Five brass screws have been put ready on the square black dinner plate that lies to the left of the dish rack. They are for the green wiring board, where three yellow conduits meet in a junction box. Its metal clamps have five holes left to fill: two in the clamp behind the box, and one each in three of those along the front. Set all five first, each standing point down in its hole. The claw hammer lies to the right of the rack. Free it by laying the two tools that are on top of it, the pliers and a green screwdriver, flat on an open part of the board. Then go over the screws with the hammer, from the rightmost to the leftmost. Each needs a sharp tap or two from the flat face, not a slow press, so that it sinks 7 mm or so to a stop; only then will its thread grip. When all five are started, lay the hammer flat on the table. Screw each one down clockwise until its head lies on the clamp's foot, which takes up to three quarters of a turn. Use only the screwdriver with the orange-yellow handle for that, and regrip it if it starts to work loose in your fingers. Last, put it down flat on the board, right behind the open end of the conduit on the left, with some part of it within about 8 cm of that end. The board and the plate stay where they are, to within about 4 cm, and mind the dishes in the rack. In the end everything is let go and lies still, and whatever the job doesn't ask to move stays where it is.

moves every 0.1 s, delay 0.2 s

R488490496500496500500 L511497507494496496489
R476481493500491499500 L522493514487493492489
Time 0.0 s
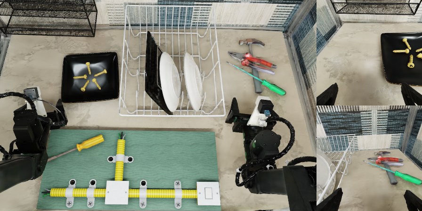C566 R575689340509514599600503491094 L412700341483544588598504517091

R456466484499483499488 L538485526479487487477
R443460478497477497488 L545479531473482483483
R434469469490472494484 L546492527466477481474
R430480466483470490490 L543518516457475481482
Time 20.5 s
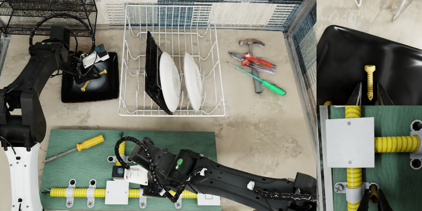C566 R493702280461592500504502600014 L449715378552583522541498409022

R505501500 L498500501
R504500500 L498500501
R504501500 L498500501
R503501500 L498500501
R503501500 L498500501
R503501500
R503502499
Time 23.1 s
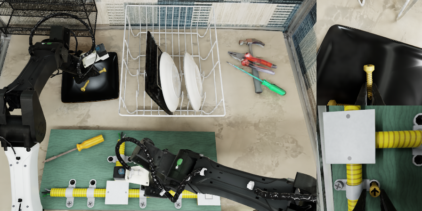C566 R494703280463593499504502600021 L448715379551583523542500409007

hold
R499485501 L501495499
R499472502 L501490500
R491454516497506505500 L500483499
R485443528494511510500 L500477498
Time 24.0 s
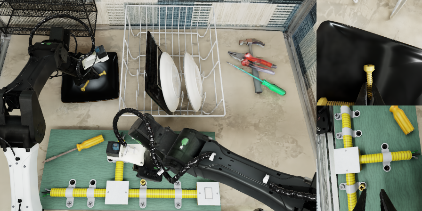C566 R486677295447585502519509598023 L449713367553583516542491410007

R464460537482520514505 L498425447532496462494
R453467534482519514500 L500427455537495458494
R449485522485515511500 L509427457538497459494
R451499513487512508500 L515425454537499461494
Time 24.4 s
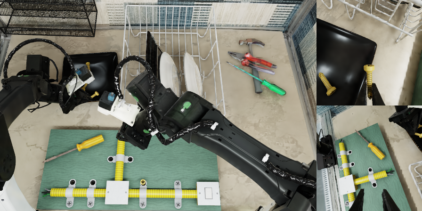C566 R473663309435576504536526590029 L446701339573560533549488414007

R467505503491508505500 L520421451536500464494
R479500500495505504500 L522419448536500466494
R488494502499503504500 L520423450533500470494
R491491504501502504500 L520428446531500472494
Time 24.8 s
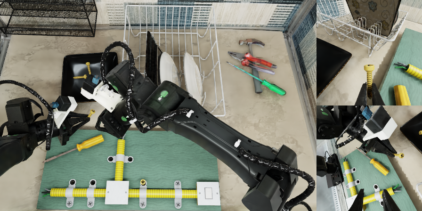C566 R465666310434575501542536584029 L451691322583528547552488415007

R492492504501501504500 L516436457527501479494
R492492504502500504500 L512441468525501484494
R493495503502500503500 L509447480523502490494
R495498501 L505454494521502495494
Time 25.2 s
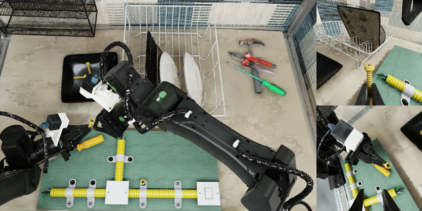C566 R464664311432574502542536583029 L454685312585511552553486416007

R497501500 L501463503518501498494
R499502499 L501473504514501499494
R500502500 L501478504512501500494
R500502500 L501481504511501500494
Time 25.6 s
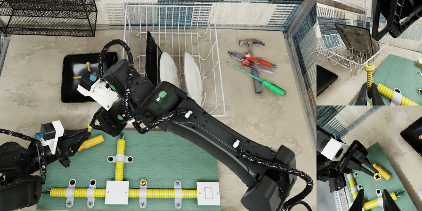C566 R463663311431572503542536584029 L455678310586502552552491415007

L501484504510501501494
L501487504508500501494
L500491504505500501494
L500496503
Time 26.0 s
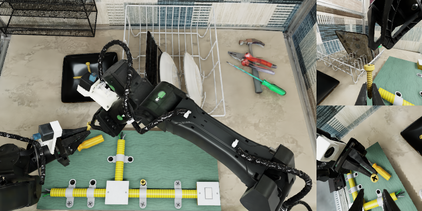C566 R463664311431572503542536583029 L455675310586498551551497414007

L499498502
hold
hold
hold
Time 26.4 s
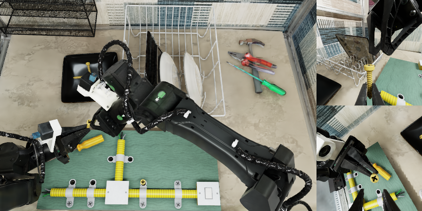C566 R463664311431572503542536583029 L455674311586498551551499414007

R497502501
R493505503499500500500
R490508503
R489510504
R490510502
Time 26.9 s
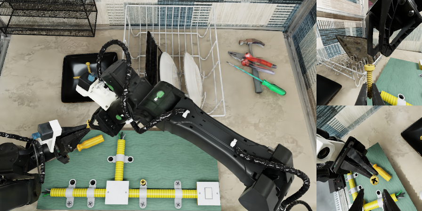C566 R461665312431573502541536584029 L455674311586498551551499414007

R491507502
R492505502
R492505503
R494504504
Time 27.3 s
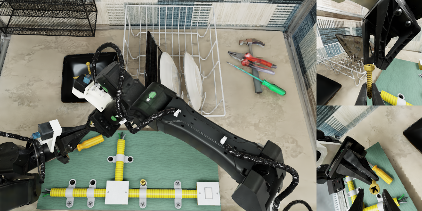C566 R458668312431573501541537583029 L455674311586498551551499414007

R496503503
R498501503
R498499503
R499500503
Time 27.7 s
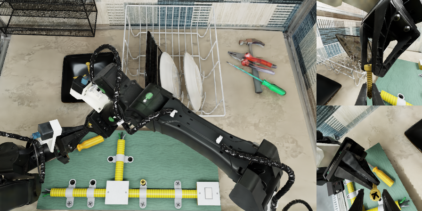C566 R457669312431573501541537583029 L455674311586498551551499414007

R499500503
R499500503
R500501502
R500501502
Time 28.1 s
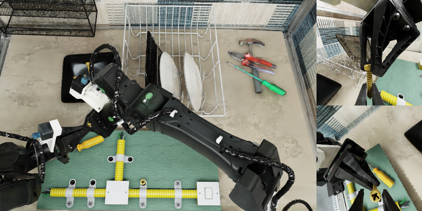C566 R457668312431572502541537583029 L455674311586498551551499414007

hold
R501501501500501499472
R501501500500501499472
R500500499499500500487
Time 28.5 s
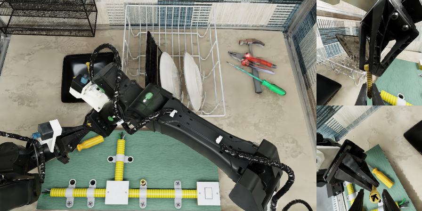C566 R457669313431573503542536583015 L455674311586498551551499414007

R500500499499500500487
R500500499500500500487
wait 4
L500500500500500500516
L500500500500500500516
L500500500500500500513
hold
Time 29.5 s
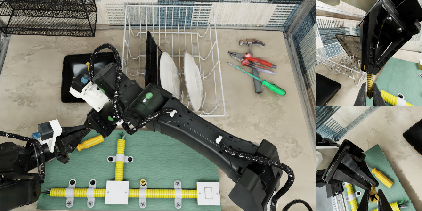C566 R457669312431573503542537583015 L455674311586498551551499414021

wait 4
L491507495
L483515491
R515505499503500494490 L481523508493497502500
R529509496507501489490 L486529523486495502500
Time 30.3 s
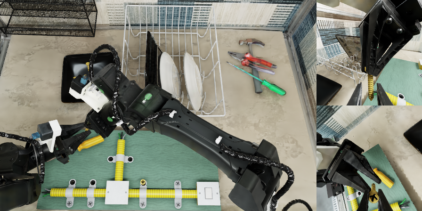C566 R457669312431573502542537583015 L453674311586497551551501414021

R547524483511500482490 L494532548478492506500
R559531472515500477490 L497539567471488509500
R560534463518499477490 L498550572461484515500
R554536461519499479490 L498562567454482520500
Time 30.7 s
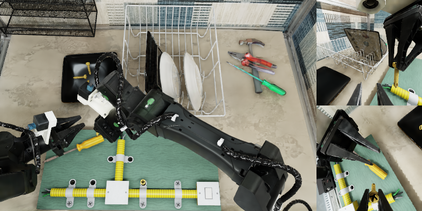C566 R470680307446584509548522585015 L450678327582509557558494419021

R538536475516499486490 L493567556450482525500
R523534491512500492490 L490568546449483528500
R508517505509501498490 L485565535450484531500
R501503507507501501490 L483560526450485532500
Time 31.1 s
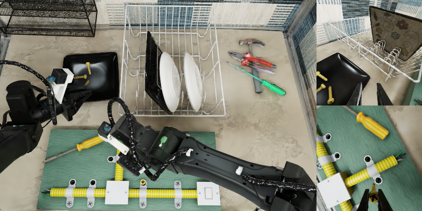C566 R482693295460591516547506588015 L450685349569540560571482432021

R499493507506500502490 L480555519452486534500
R501494504504500501490 L477550514453486535500
R503496502 L475550504454486536500
R504497500 L473549496454486537500
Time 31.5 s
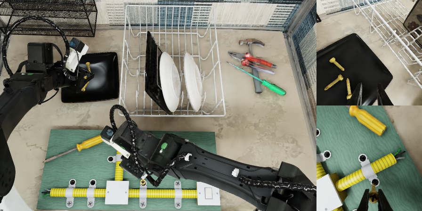C566 R482694297460589521549502587015 L447693369541580545586484451021

R504497500 L474547483458487533500
R503497500 L475542474463489530500
R501496500 L479534464470492521500
R501498499 L483523465478494514500
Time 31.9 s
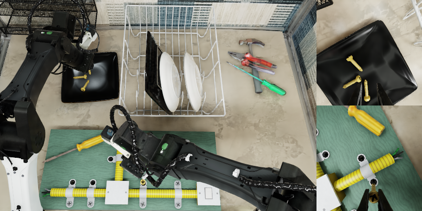C566 R483694298460589522549500587015 L443702375512597522593497463021

L488517469484496508500
L492513478489497505500
L495512484491498504500
L496511485492498503500
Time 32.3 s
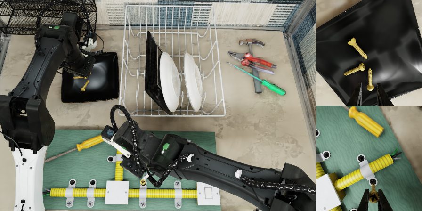C566 R483693298460589522548500587015 L440704371505599513594500466021

L498511488493499502500
L499510492495500501500
L500509495496500501500
L501507497
